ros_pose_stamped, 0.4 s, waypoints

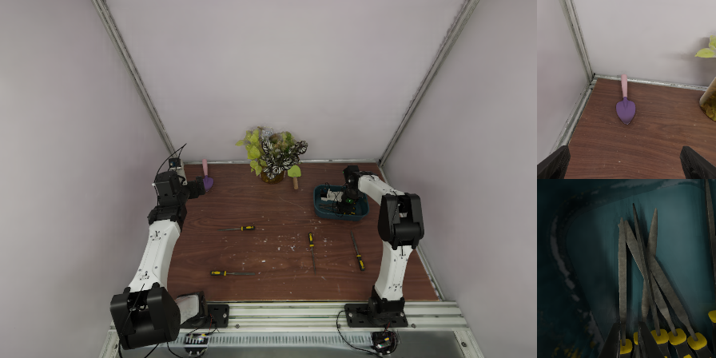R 418 -266 31, 8 13 -99, 92 -38 3, 17. L 400 365 275, 89 13 -44, 14 -99 0, 93. Camera -126 50 897, 65 1 -76, 0 -100 -2
right_pose: {position: {x: 0.4184, y: -0.2664, z: 0.0306}, orientation: {x: -0.829, y: -0.554, z: -0.069, w: 0.030}}
right_gripper: {position: 0.0166}
left_pose: {position: {x: 0.4005, y: 0.3654, z: 0.2751}, orientation: {x: -0.845, y: -0.063, z: -0.529, w: 0.036}}
left_gripper: {position: 0.0926}

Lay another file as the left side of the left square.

right_pose: {position: {x: 0.4144, y: -0.2664, z: 0.0166}, orientation: {x: -0.830, y: -0.554, z: -0.053, w: 0.041}}
right_gripper: {position: 0.0156}
left_pose: {position: {x: 0.4009, y: 0.3647, z: 0.2747}, orientation: {x: -0.846, y: -0.061, z: -0.529, w: 0.035}}
